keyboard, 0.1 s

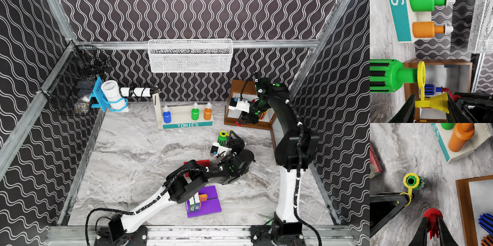R 264 725 591, -42 90 13, 30 0 95, 15. L 221 785 544, -10 2 100, 2 -100 2, 41. Camera 888, -1 78 62, 100 1 0

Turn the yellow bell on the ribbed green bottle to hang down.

R> x15 L> r1 x6
